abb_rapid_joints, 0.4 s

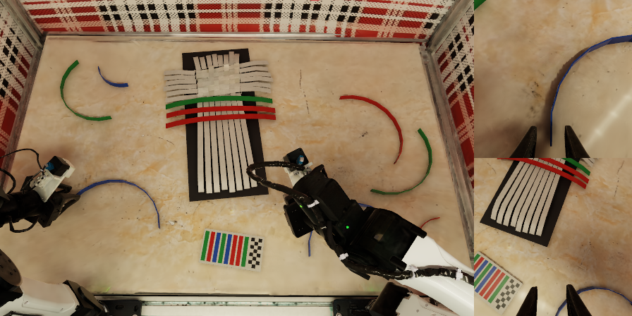R joints 49 61 48 -40 15 18, 220 -114 163, 57 27 -78, 44 -90 1, 31. L joints 40 94 45 -36 39 82, 267 392 34, 45 -44 -77, -69 -72 1, 26. Camera -2 8 859, 40 -1 -92, -1 -100 1
T_ROB_R: MoveAbsJ [49.2,61.3,47.7,-39.8,15.2,17.5], vmax, fine, tool0;
T_ROB_R: g_MoveTo 30.7;
T_ROB_L: MoveAbsJ [40.1,94.0,44.7,-36.3,38.5,82.1], vmax, fine, tool0;
T_ROB_L: g_MoveTo 26.4;

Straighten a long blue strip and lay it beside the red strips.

T_ROB_R: g_MoveTo 30.9;
T_ROB_L: MoveAbsJ [40.0,97.2,42.3,-30.4,38.5,81.9], vmax, fine, tool0;
T_ROB_L: g_MoveTo 25.1;
